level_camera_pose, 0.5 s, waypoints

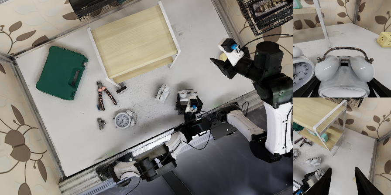R 265 754 198, -55 65 53, 66 -6 75, 49. L 207 1051 66, -5 31 95, 100 4 4, 84. Camera 1104, 0 100 5, 100 0 0
R566688299445565553566494575049 L552763267495531595600504504084

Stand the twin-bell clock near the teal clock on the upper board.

L534722272482530594598502518042
